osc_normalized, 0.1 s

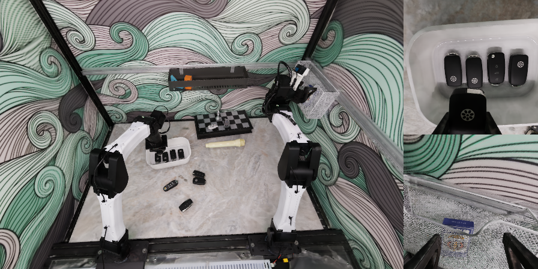R 524 -500 403, 32 -94 6, -94 -31 16, 67. L 429 186 117, 18 1 -98, 12 -99 1, 33. Camera -108 -21 856, 65 -1 -76, -4 -100 -2

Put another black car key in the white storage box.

[-0.013, 0.017, 0.000, 0.000, -0.005, -0.007, -0.43, 0.011, 0.008, -0.009, 0.003, -0.001, 0.011, 0.52]
